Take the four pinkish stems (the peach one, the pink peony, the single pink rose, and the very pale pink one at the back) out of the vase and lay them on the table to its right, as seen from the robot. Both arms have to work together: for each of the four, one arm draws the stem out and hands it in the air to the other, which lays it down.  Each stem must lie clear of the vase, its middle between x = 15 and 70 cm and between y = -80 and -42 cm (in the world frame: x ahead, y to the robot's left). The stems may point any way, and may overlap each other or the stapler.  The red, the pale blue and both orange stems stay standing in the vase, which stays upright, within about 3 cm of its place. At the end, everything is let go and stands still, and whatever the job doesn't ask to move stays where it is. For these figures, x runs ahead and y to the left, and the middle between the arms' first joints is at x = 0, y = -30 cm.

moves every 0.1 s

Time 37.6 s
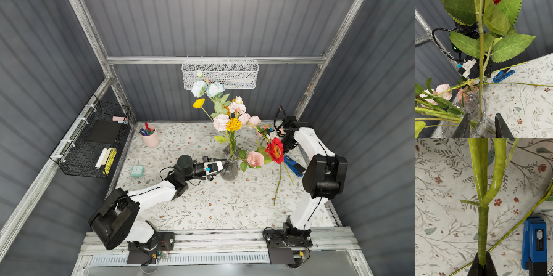C550 R592697379490598515590503543002 L521662345595502530525551418023

R504555499490506493500
R505546498495504496500
R504542502498502498500
R502541503
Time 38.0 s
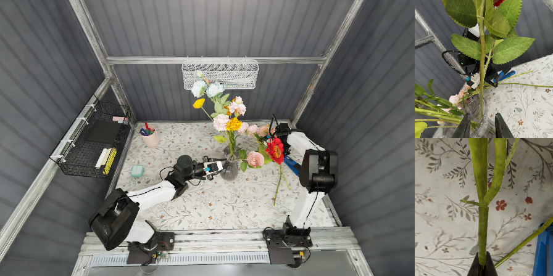C550 R593713378496600508592501539002 L521661344595501530525551418023

R501539502
R501530501
R500522501
R500514501
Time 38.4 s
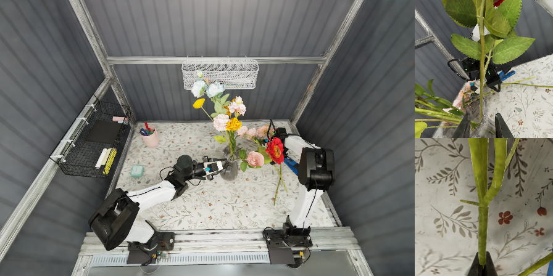C550 R593721379496600509592500539002 L521661344595501530525551418023

R500511499
R500510496
R500510494496500500500
R500510493496500500500
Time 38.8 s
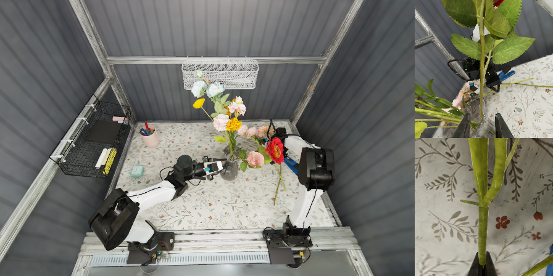C550 R593721380496599511592499539002 L521661344595501530525551418023

R500510493496500500500
R500508494496500500500
R500505496497500500500
R500502498
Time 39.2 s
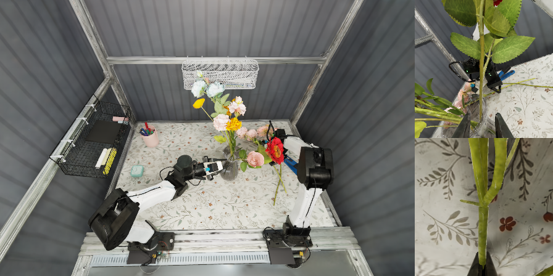C550 R593724379496600508592500538002 L521661344595502530525551418023

hold
hold
hold
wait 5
R500498502
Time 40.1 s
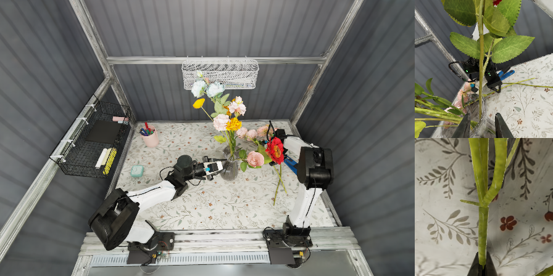C550 R593724379496600508592501538002 L521661344595502530525551418023

hold
hold
hold
hold
hold
